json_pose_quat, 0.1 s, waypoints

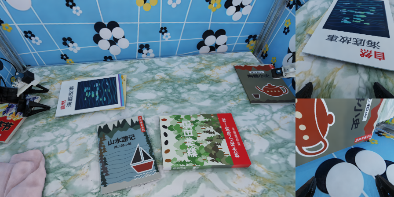R 489 -585 76, 53 -28 -80, 84 1 55, 93. L 511 387 21, 28 -76 -59, -95 -31 -5, 93. Camera 21 3 542, 65 -2 -76, -7 -100 -3
{"right": {"position": [0.489, -0.585, 0.076], "rotation": [0.297, 0.695, 0.646, 0.104], "gripper": 0.093}, "left": {"position": [0.511, 0.387, 0.021], "rotation": [0.247, 0.714, -0.532, 0.383], "gripper": 0.093}}

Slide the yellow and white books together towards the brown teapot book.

{"right": {"position": [0.490, -0.592, 0.059], "rotation": [0.301, 0.701, 0.641, 0.088]}, "left": {"position": [0.498, 0.385, -0.005], "rotation": [0.284, 0.720, -0.512, 0.373]}}
